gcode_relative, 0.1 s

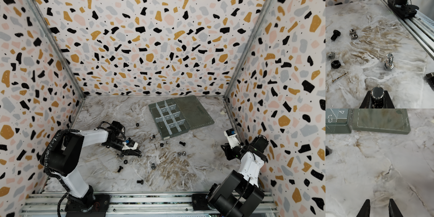R 246 -397 123, 68 24 -69, 33 -94 1, 25. L 223 74 85, -24 -86 -44, -96 29 -5, 15. Camera -131 -47 883, 65 -2 -76, -1 -100 1

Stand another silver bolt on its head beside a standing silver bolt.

T1 G91 G1 X0.0 Y0.0 Z0.0 A0.0 B0.0 C0.0 S24.7
T2 G91 G1 X0.0 Y-0.1 Z-0.3 A0.0 B0.0 C0.0 S0.0
